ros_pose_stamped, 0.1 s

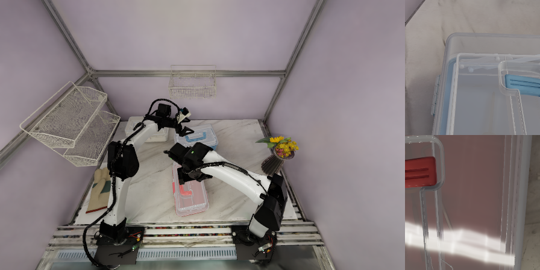R 207 -34 178, 16 3 -99, 21 -98 0, 92. L 534 4 168, 23 -85 -47, -96 -27 1, 92. Camera -55 -61 801, 63 -1 -77, -1 -100 1
right_pose: {position: {x: 0.2066, y: -0.0342, z: 0.1779}, orientation: {x: -0.991, y: -0.105, z: -0.083, w: 0.006}}
right_gripper: {position: 0.0920}
left_pose: {position: {x: 0.5344, y: 0.0035, z: 0.1685}, orientation: {x: 0.685, y: -0.515, z: 0.408, w: 0.315}}
left_gripper: {position: 0.0920}

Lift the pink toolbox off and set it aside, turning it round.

left_pose: {position: {x: 0.5336, y: 0.0018, z: 0.1680}, orientation: {x: 0.682, y: -0.518, z: 0.405, w: 0.320}}
